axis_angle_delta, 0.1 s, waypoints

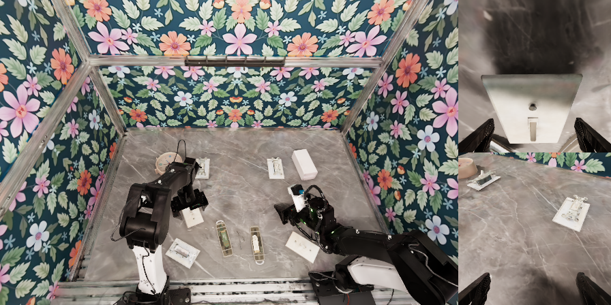R 281 -173 79, 79 37 -48, 42 -91 -1, 91. L 293 196 33, -17 -6 -98, 30 -95 1, 86. Camera -108 106 923, 61 -8 -79, -11 -99 2

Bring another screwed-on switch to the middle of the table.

right position: -0.1 0.0 0.0; rotation: 0.21 -0.14 -0.97 0.2; gripper: 9.2
left position: 0.0 0.0 -1.1; rotation: 0.82 0.44 0.35 0.8; gripper: 8.7
